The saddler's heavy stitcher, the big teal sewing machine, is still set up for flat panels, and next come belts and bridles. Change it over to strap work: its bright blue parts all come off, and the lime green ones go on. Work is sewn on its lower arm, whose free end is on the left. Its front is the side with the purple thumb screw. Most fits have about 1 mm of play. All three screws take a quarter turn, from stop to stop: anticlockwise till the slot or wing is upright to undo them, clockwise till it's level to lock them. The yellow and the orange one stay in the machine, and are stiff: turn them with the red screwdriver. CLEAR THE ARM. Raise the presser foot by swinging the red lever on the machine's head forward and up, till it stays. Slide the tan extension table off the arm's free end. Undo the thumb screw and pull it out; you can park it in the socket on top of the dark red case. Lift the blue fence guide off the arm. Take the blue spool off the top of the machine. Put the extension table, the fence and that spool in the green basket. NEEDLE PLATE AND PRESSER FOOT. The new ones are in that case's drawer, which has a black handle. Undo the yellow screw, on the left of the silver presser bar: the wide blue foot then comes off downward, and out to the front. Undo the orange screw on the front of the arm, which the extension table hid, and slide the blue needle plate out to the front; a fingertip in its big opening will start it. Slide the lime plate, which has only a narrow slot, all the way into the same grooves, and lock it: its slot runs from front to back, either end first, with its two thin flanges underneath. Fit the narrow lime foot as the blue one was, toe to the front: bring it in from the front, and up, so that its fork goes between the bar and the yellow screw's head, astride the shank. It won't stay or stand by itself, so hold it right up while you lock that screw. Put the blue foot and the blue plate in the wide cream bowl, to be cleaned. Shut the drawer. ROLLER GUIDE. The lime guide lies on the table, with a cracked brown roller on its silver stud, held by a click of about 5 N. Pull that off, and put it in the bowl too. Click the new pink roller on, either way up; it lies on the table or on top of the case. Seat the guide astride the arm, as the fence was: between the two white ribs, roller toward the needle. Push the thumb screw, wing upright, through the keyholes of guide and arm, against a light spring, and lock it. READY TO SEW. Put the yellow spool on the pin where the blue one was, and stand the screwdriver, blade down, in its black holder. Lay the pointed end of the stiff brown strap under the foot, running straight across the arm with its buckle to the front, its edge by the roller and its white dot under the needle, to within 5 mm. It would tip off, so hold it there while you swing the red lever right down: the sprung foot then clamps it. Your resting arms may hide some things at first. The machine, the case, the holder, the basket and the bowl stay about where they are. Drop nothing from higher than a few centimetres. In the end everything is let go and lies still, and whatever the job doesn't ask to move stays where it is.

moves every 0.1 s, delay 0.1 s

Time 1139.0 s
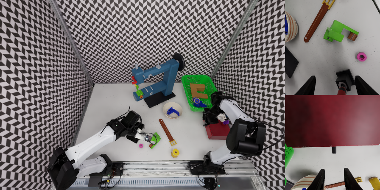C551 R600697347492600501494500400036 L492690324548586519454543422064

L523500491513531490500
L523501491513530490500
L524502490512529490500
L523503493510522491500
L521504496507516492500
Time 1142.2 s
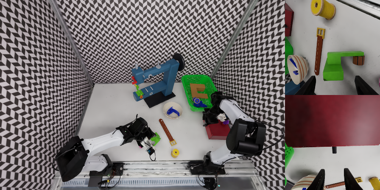C551 R600697347492600501494500400036 L508700319563577510433560456064

L499500507501495501500
L499500506501495501500
L499500506500496500500
L499499505500496500500
L499499505500497500500
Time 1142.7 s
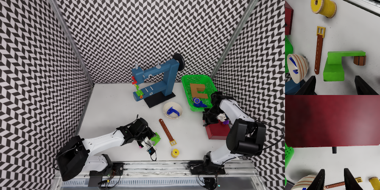C551 R600697347492600501494500400036 L508700320562577513434560455064

L499500504
L499499503
hold
hold
hold
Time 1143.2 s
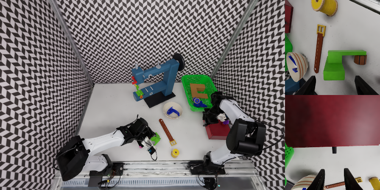C551 R600697347492600501494500400036 L508700320562577514435560454064

L506506502
L512513503
L516517504
L516516503
L515511502
L511505502
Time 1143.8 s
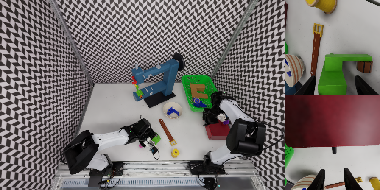C551 R600697347492600501494500400036 L512707322561578513434559453064

L509504501
L508505500
L508507499
L508508499
L508507500
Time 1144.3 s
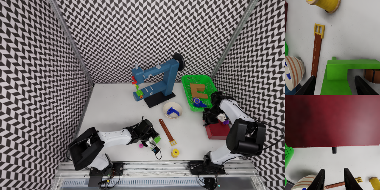C551 R600697347492600501494500400036 L515709323561578514435560453064

L508506500
L506504500
L505500499
L504499499
L504499498
